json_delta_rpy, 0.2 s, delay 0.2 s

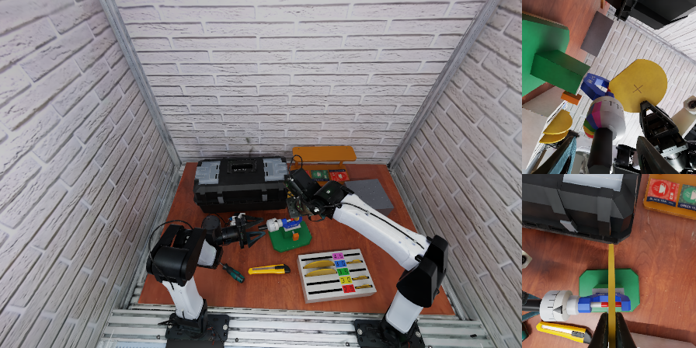R 340 -19 225, 49 15 -86, 29 -96 0, 4. L 300 107 140, 30 -95 -4, 44 11 89, 55. Camera -91 82 894, 65 3 -76, 3 -100 -2

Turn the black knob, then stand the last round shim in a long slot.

{"right": {"position": {"x": 0.8, "y": 0.1, "z": -5.0}, "rotation": {"roll": -0.8, "pitch": 0.4, "yaw": 0.1}, "grip": 0.00}, "left": {"position": {"x": 0.3, "y": -0.4, "z": 0.4}, "rotation": {"roll": 0.1, "pitch": -0.2, "yaw": 0.1}, "grip": 0.63}}
